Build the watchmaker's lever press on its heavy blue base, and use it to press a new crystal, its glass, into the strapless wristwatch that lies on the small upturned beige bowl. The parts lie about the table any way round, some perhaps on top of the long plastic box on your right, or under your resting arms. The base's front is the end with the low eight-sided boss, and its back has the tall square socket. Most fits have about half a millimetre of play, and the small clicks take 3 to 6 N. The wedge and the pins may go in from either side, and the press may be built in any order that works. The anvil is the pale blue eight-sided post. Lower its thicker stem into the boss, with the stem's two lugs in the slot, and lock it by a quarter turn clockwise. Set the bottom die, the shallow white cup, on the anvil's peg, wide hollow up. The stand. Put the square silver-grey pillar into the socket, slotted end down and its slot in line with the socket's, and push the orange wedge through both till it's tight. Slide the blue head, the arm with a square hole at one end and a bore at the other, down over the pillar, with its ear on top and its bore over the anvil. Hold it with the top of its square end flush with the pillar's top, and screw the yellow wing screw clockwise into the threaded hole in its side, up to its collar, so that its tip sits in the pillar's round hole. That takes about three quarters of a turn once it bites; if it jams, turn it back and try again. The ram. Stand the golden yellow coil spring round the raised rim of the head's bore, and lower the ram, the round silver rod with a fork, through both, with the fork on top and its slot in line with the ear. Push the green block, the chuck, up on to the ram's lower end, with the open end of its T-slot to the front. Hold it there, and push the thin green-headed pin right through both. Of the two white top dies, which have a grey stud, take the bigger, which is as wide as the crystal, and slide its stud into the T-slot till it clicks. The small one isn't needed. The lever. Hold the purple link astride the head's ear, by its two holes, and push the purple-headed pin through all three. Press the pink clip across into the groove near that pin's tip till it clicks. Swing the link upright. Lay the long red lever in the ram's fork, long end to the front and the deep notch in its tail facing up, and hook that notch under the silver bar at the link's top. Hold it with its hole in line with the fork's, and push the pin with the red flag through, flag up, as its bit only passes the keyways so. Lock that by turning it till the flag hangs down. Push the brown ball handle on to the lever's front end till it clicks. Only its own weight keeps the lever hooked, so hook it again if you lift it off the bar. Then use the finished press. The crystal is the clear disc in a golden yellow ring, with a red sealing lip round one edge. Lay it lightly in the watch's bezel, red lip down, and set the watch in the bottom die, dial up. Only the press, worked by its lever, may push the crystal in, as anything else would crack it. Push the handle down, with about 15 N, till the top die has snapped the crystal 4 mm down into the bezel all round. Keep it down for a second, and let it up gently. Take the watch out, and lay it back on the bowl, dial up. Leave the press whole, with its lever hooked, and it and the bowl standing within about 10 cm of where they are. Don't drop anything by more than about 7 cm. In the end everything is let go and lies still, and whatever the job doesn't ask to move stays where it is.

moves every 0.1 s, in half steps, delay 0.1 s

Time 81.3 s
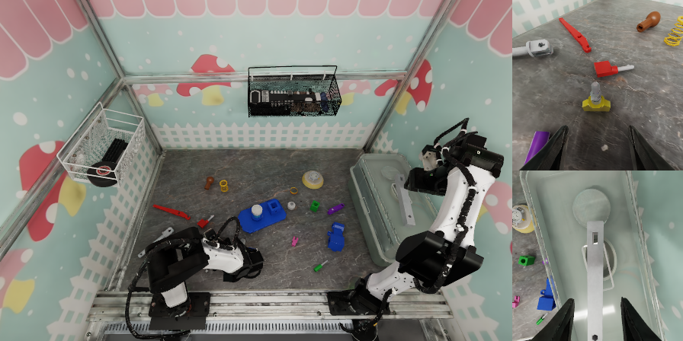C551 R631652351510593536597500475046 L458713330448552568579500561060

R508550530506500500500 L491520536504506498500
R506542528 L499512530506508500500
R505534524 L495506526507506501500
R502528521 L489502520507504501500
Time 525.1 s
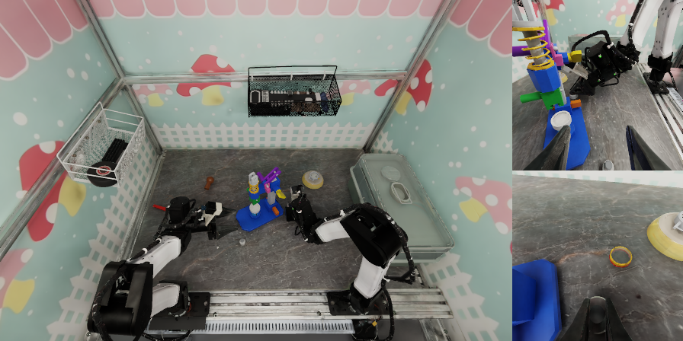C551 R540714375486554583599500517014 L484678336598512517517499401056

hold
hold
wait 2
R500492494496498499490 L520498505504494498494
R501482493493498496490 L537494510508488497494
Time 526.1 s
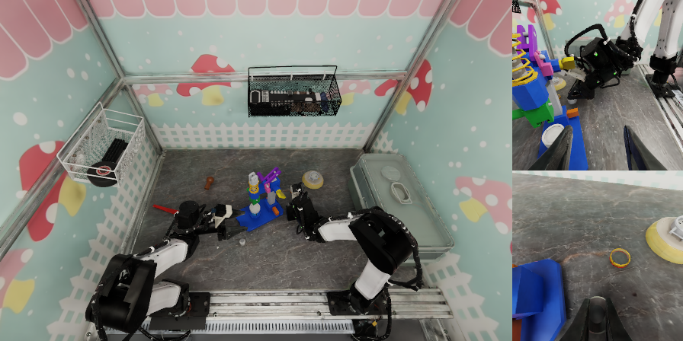C551 R540709374484556581598500520014 L494679334598511517517503401051

R491444458494478497490 L540522496494496500500
R492454459496480496490 L531524494493498502500
R486452451497480497490 L518522492493498502500
R483464440493478496490 L504514501496496502500
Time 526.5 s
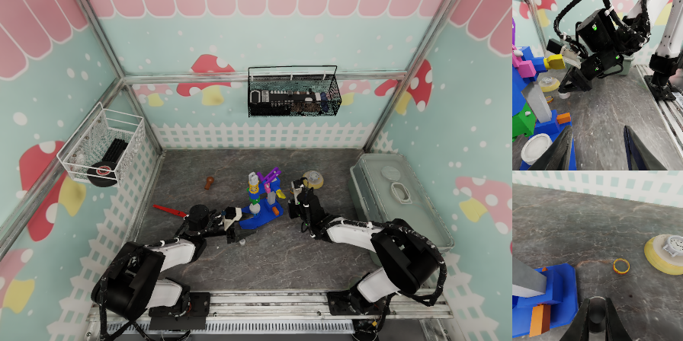C551 R539700372478555581596501526014 L500681333598511516516502401051

R476464427491476495490 L500512500
R467456419493474496490 L501514499
R474474434494480494490 L501514499
R473480436494480494490 L501514496
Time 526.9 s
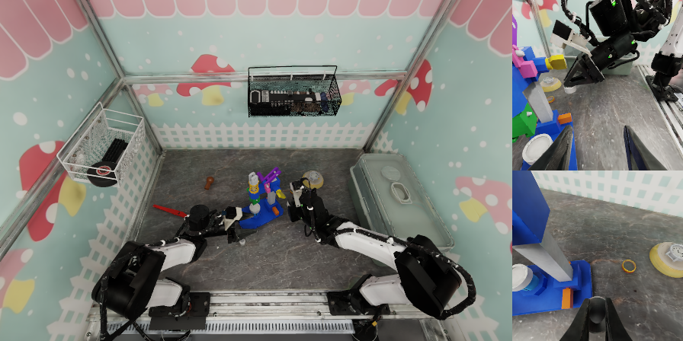C551 R535690363469554578593501537014 L500681334598511518518502402051

R466478437494478494490 L501512496
R470478447496482496490 L501508496
R461468449499478499490
R451464450501476501490
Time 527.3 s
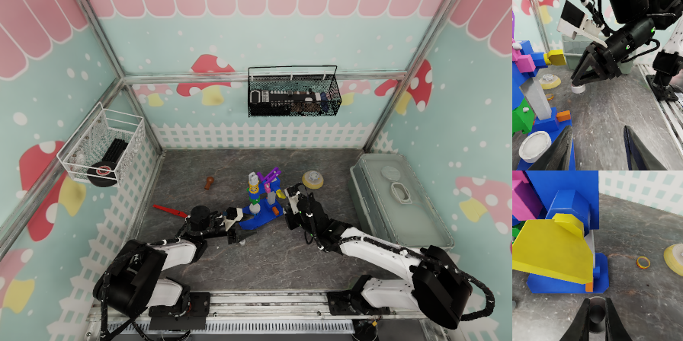C551 R530687354462556573589500546014 L501682334598512518518500402051

R452466454501478501490
R442464453502474504490
R440468456502472504490
R435470455503470503490
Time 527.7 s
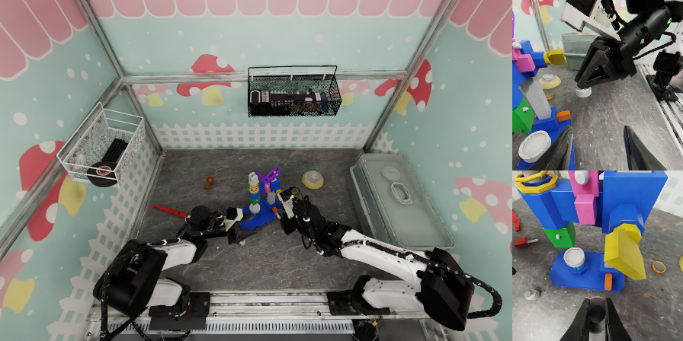C551 R522684348454556569583500556014 L501682333598512518518500402051

R450476463501476501490
R457482470501478501490
R464490474500480500490
R464494474499480499490
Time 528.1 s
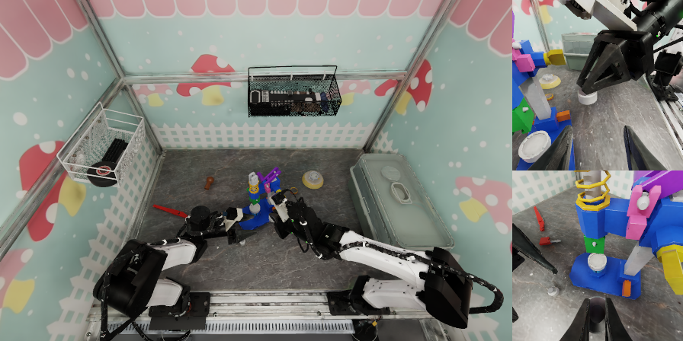C551 R515681344446554564577501564014 L501682333598512518518500402051

R464490474500482500490
R468488478500484500490
R477490484500488500490
R481490485500490500490
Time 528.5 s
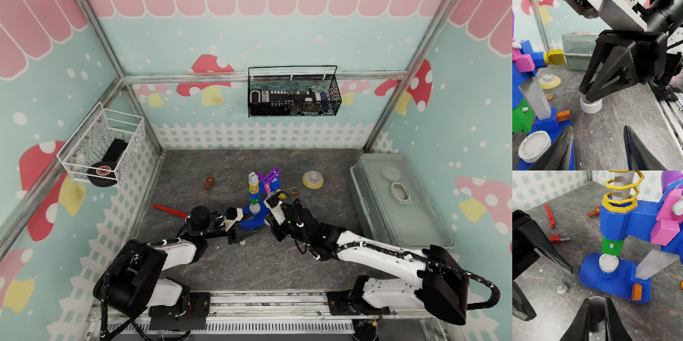C551 R510681341441555560572501570014 L501682333598512518518500402051

R483490483500490500490
R480488481500490500490
R478486479500490500490
R483488483500492500490
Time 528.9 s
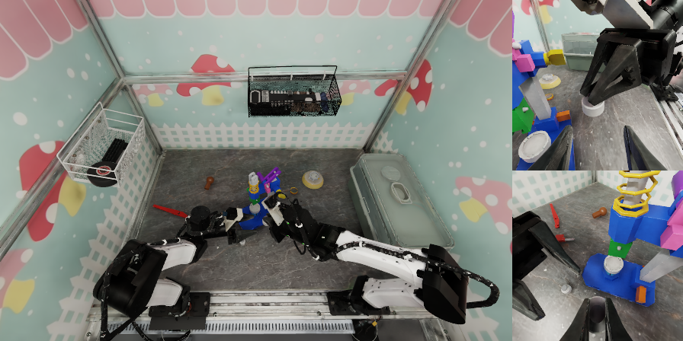C551 R509680339440554558570500572014 L501682333598512518518500402051

R487492488500494500490
R491496492
R494496492
R494494492
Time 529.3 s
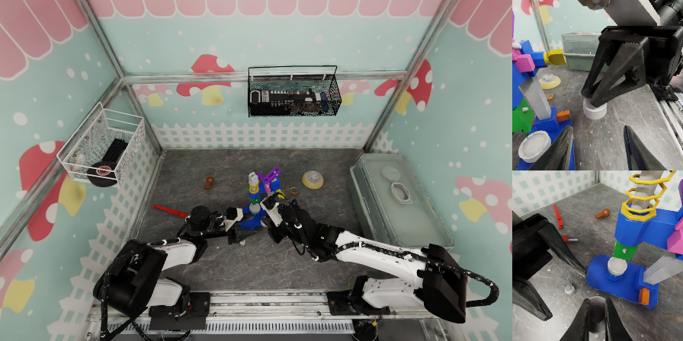C551 R507679338439554557569500573014 L501682333598512518518500402051

R494494492
R494494494
R496494496
R499496499
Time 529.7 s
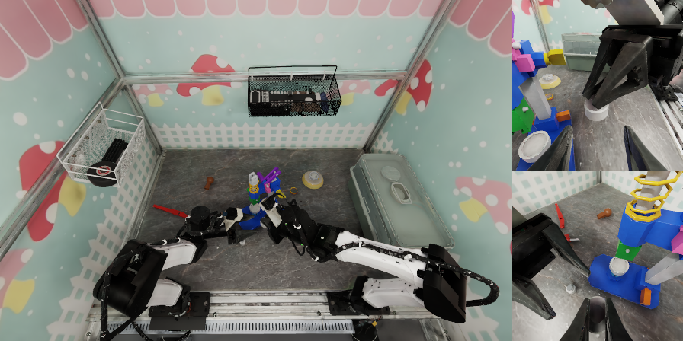C551 R507679338438554557568500574014 L501682333598512518518500402051

hold
hold
hold
L516500507501498499500
L529500513500496497500
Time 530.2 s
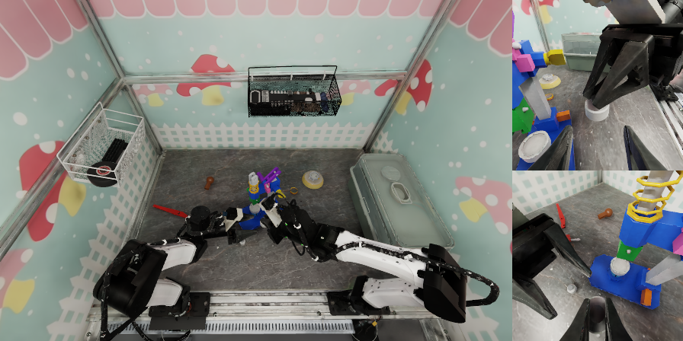C551 R507679337438555556567500574014 L501682333598512518518500402051

L529498516501494499500
L526490522504492496500
L525480526507492496500
L526482525507494496500
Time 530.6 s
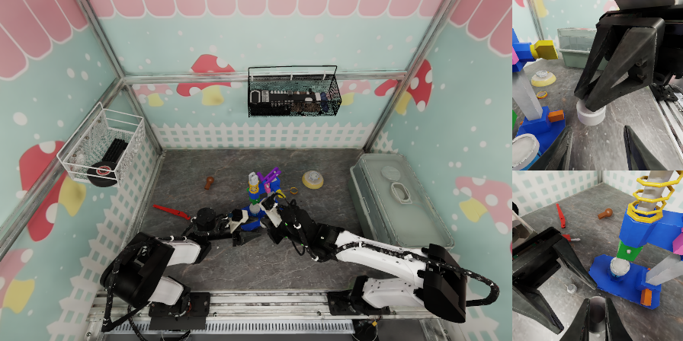C551 R507679337438555556567500574014 L505685333598513517517497402051

L519482524507494496500
L516482521507494496500
L517484519506496497500
L520482516506498497500
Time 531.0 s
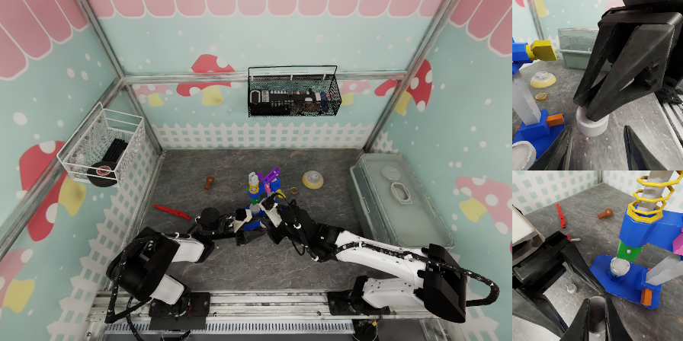C551 R507679337438555556567500574014 L508686334598513518518497402051

L523484516506498497500
L516486515
L510486515503496497500
L506482517506496497500
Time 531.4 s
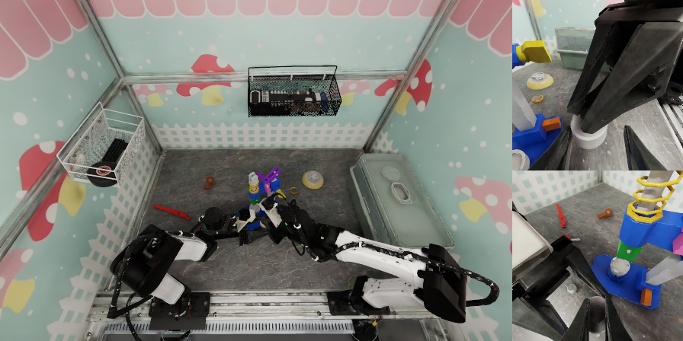C551 R507679337438555556567500574014 L510686333598514516517497401051

L503482517506496497500
L505482515506496497500
L505482515506496497500
L505486513506498497500
